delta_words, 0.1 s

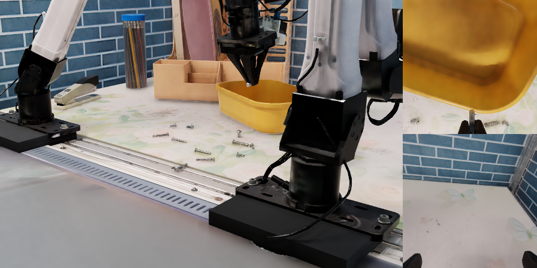R 392 174 849, 70 18 69, 71 -15 -68, 94. L 99 186 972, 17 98 13, 71 -3 -70, 3. Camera 296, 0 30 96, 100 0 0

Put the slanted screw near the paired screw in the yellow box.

R right 0 L right 29 down 9 away 22 tipaway 1 cw 7 tipleft 1 close 3
